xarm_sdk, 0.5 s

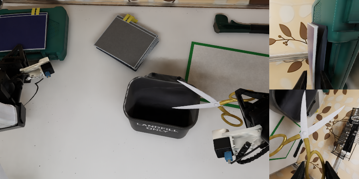R 248 -220 303, 78 37 -51, 38 36 85, 35. L 495 384 77, 98 6 -17, -17 -1 -98, 24. Camera 14 -22 908, 39 4 -92, 2 -100 -4
right.set_servo_cartesian([247.5, -219.8, 302.6, 121.0, 8.2, 120.1])
right.set_gripper_position(319)
left.set_servo_cartesian([494.9, 383.8, 77.4, -99.9, 0.2, -86.8])
left.set_gripper_position(217)

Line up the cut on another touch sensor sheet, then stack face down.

right.set_servo_cartesian([247.4, -219.8, 302.4, 121.0, 8.2, 120.1])
right.set_gripper_position(0)
left.set_servo_cartesian([497.5, 385.1, 96.1, -100.9, -0.2, -86.4])
left.set_gripper_position(0)
